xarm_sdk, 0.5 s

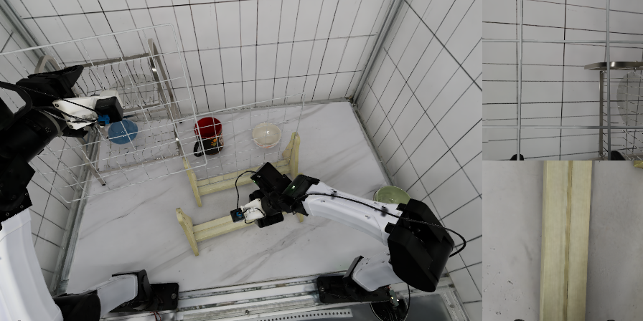R 212 -32 98, 14 42 -89, 92 27 27, 52. L 288 279 549, 96 -23 -18, -20 -5 -98, 52. Camera -100 0 864, 55 0 -83, -4 -100 -3
right.set_servo_cartesian([211.7, -32.0, 97.9, 163.0, -20.7, 112.6])
right.set_gripper_position(482)
left.set_servo_cartesian([288.1, 279.1, 548.6, -100.5, -5.3, -102.4])
left.set_gripper_position(482)

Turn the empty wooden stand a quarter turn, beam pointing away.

right.set_servo_cartesian([220.2, -10.4, 99.7, 174.9, -19.9, 107.2])
right.set_gripper_position(646)
left.set_servo_cartesian([294.5, 344.3, 532.5, -103.7, -6.7, -105.3])
left.set_gripper_position(113)
